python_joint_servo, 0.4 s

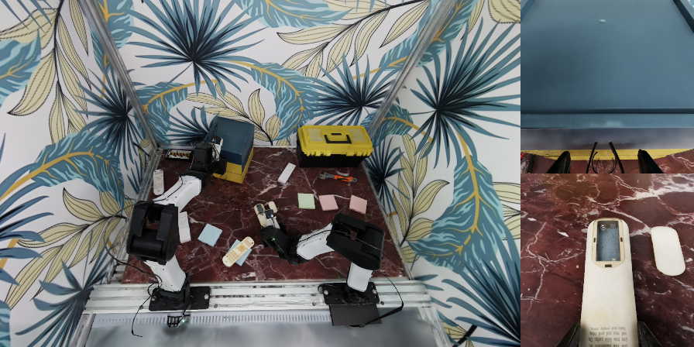R joints 61 106 35 26 34 27, 262 -15 15, 75 25 -61, 33 -94 2, 43. L joints -12 99 68 0 4 3, 499 189 186, 81 -24 -53, -29 -96 0, 51. Camera -113 76 901, 60 -6 -80, -3 -100 5
right.servo_j([1.073, 1.849, 0.612, 0.460, 0.585, 0.475])
right.gripper.move(0.043)
left.servo_j([-0.202, 1.728, 1.193, 0.008, 0.064, 0.050])
left.gripper.move(0.051)

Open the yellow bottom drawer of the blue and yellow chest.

right.servo_j([1.074, 1.847, 0.621, 0.448, 0.588, 0.480])
right.gripper.move(0.000)
left.servo_j([-0.211, 1.746, 1.208, 0.021, 0.049, 0.043])
left.gripper.move(0.052)
